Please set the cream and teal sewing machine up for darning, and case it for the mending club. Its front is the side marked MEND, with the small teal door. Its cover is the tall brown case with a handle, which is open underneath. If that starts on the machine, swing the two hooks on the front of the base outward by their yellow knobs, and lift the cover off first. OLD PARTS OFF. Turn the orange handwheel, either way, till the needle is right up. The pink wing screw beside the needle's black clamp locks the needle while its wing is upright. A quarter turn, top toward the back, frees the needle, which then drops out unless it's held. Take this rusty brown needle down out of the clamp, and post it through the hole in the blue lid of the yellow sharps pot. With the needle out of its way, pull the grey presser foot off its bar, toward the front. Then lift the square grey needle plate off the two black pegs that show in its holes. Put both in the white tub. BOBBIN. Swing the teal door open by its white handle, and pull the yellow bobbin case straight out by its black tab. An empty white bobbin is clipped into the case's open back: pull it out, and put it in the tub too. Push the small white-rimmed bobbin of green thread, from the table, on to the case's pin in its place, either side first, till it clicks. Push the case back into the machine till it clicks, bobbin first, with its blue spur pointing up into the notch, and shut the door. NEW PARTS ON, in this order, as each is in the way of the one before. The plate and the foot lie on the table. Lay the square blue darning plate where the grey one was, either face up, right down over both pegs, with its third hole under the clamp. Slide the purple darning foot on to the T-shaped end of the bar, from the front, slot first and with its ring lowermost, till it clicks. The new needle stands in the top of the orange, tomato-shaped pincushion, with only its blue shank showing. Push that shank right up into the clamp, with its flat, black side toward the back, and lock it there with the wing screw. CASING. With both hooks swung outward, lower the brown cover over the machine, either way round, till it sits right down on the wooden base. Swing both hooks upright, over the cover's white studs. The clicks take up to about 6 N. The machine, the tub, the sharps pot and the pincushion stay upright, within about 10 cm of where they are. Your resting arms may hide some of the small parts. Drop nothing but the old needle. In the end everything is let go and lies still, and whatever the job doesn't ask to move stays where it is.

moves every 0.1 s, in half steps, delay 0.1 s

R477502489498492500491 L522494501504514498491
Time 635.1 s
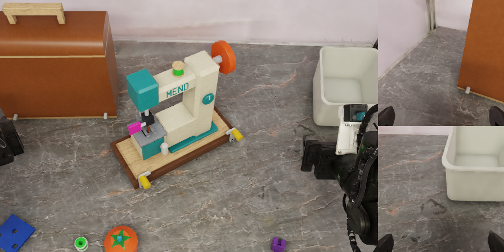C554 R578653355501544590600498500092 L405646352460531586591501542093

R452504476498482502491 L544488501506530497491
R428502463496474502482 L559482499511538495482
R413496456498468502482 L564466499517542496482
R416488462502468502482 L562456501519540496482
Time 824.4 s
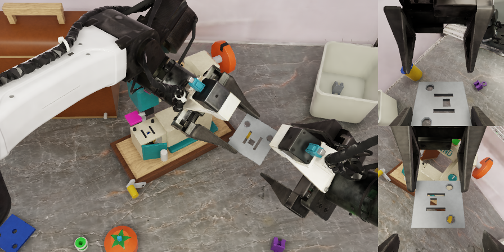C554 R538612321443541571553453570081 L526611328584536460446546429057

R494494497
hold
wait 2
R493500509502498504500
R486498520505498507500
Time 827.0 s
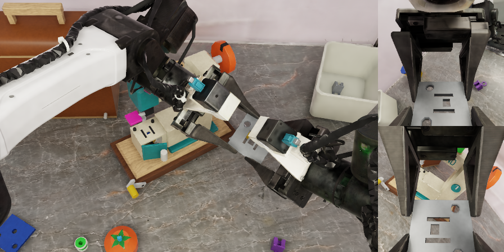C554 R532615326440540569552454572058 L526611328584536460446546429057

R502502500500500500491
R502502500500500500491
R502502500500500500491
hold
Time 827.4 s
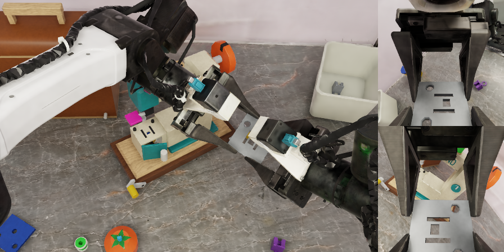C554 R532615326440539569552454572058 L526611328584537460446546429057

hold
hold
L500500500500500500519
L500500498500500500519
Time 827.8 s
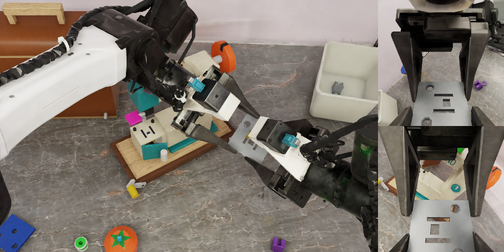C554 R532616326440540569552454572057 L526611328584537460446546429068

L500500498500500500514
R498494500
R498494500
R498494500
R498494500 L486496500496502502500
R498494500 L474494501492502503500
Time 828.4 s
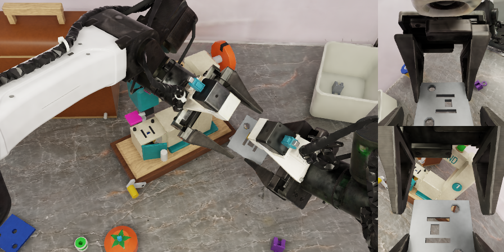C554 R532616326440540569552454572057 L526611328584536460446545429075

R500494500 L467490504494502503500
R500494500 L464496514498500502500
R517500506500512500490 L462500516500498502500
R533504512500524500490 L462500512504498500500
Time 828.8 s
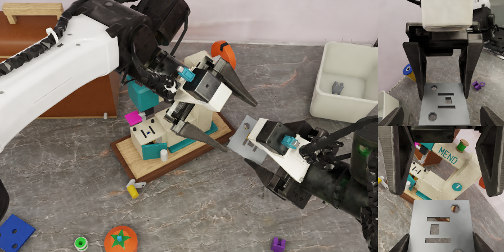C554 R532616326440540569552454572057 L522607329584536460447546429075

R552510522492536501490 L460488499511494495500
R565520530486546500490 L453474486519492492500
R569520550474546499490 L449462470521488490491
R567510566466544498490 L451454468523486491491
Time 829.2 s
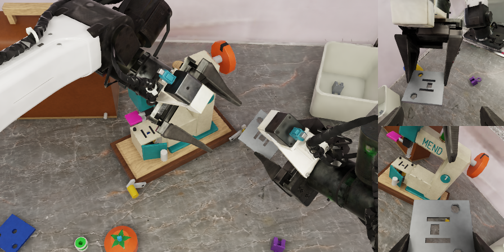C554 R538617329452543576563457564057 L516605326586535464450550429072

R548494556476532499490 L468472482517488494482
R538488557478524499490 L475492491508490499482
R536490555476520501490 L476512495502490504482
R534486568474518501490 L473522491495488507486
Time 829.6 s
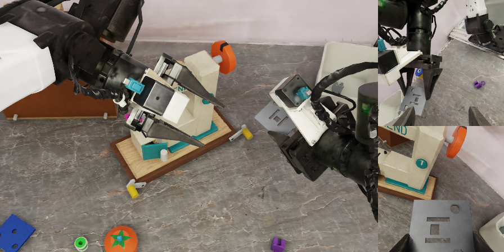C554 R545615340463553576572464560057 L511598321589533468455557432047

R536490575473516503490 L476506495500490504491
R532498568473512505490 L481490504504494498500
R532500568473512505490 L486486514506496497500
R536506567475510505490 L488486515506498497500
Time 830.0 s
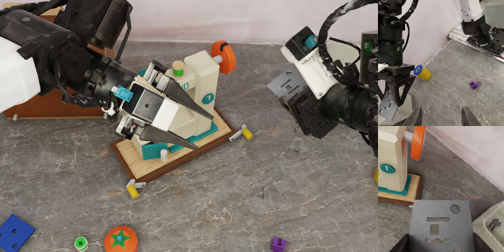C554 R551613355470562573578471556057 L508597319590533470456557430038

R536510567475510507490 L490478513509498495500
R539514565475510507490 L491472509509500493500
R523514541481506506490 L491480507507500495500
R526516537483506508490 L487482507509500495500
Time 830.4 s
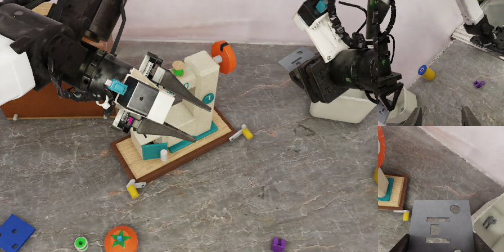C554 R558613368473568568582479553057 L508594320591531471458560432038

R532520540481506510490 L485484508511500495500
R543520561481510510490 L483482508511500495500
R533522546485508508490 L485484506511500495500
R532526538485508508490 L490488503506502497500
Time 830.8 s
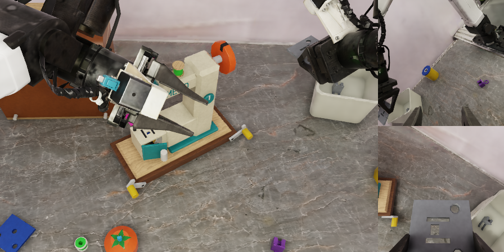C554 R564615377475570566585483550057 L507592321591530472459563434038

R534524538487510509490 L492494501
R546520558491514511490 L494494501
R543522549491512509490 L494500503
R543526545493516509490 L493502505
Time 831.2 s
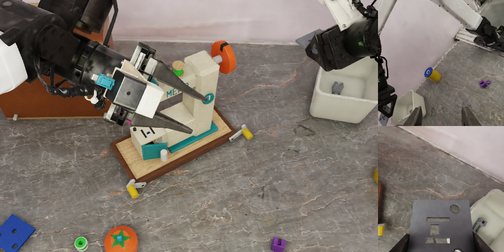C554 R571617385477572566589487545057 L506591321591529472459565435038

R543524547495520509490 L495502505
R548520554499522510490 L498502504
R554518553507532509490
R555514547513538508490 L500504502
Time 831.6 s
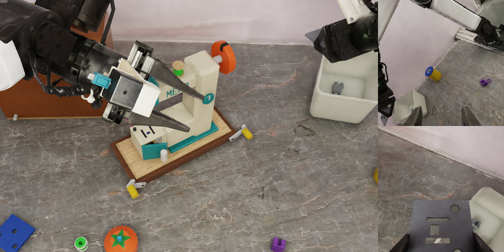C554 R578620393481571568594492534057 L506591321591529472460565436038

R553516530513544508490 L500504502
R556526517511548507490
R568536504505554507490
R579528497501556506490
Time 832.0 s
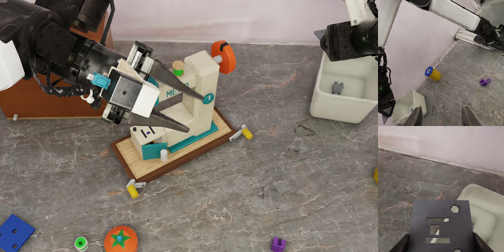C554 R583627395491570571598495517057 L506591321591529472459565436038

R566504500504544502490
R564492499504544500490
R559494495502542500490
R553494494500538500490
